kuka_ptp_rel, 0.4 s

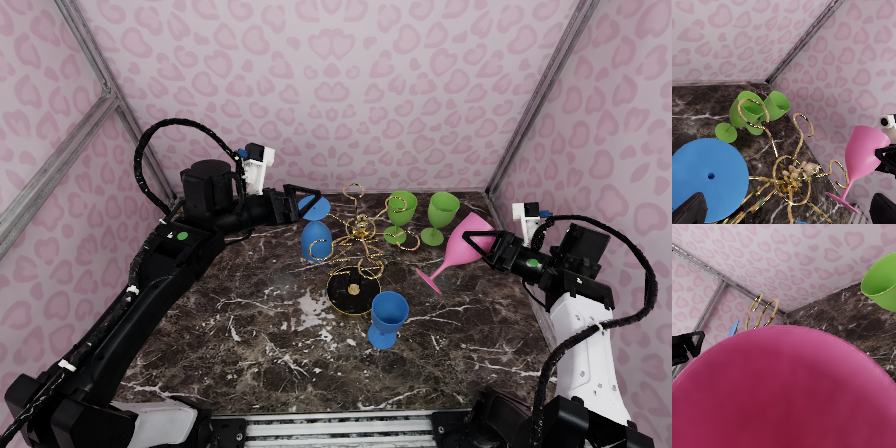R joints -29 63 54 -29 -74 18, 297 -282 310, 65 74 -18, 33 -49 -80, 78. L joints -22 77 79 -19 31 -30, 351 68 393, 56 -79 -26, -54 -58 62, 93. Camera -102 16 858, 64 -2 -77, -3 -100 0

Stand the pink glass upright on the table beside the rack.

R: PTP_REL {A1 3.80, A2 5.70, A3 -4.07, A4 11.91, A5 3.63, A6 -7.33}
R: GRIP(65.0)
L: PTP_REL {A1 1.39, A2 4.33, A3 6.20, A4 -7.78, A5 2.06, A6 13.15}
L: GRIP(93.8)
